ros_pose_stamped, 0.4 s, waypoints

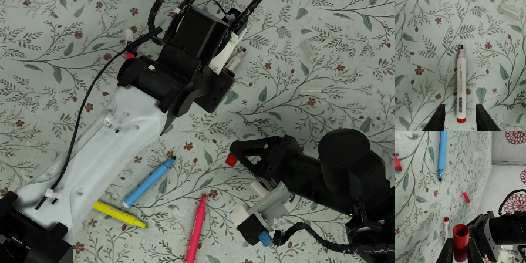R 279 -98 116, 54 69 -48, 31 37 88, 15. L 431 -85 68, 35 -40 -85, -75 -66 0, 36. Camera 154 -6 750, 26 -5 -97, -17 -99 0
right_pose: {position: {x: 0.2792, y: -0.0985, z: 0.1165}, orientation: {x: 0.287, y: 0.812, z: 0.480, w: 0.166}}
right_gripper: {position: 0.0151}
left_pose: {position: {x: 0.4306, y: -0.0847, z: 0.0681}, orientation: {x: 0.875, y: -0.396, z: 0.253, w: 0.114}}
left_gripper: {position: 0.0356}

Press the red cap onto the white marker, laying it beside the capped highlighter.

right_pose: {position: {x: 0.2791, y: -0.0996, z: 0.1151}, orientation: {x: 0.290, y: 0.813, z: 0.477, w: 0.166}}
right_gripper: {position: 0.0000}
left_pose: {position: {x: 0.4523, y: -0.1127, z: 0.0184}, orientation: {x: 0.876, y: -0.395, z: 0.251, w: 0.112}}
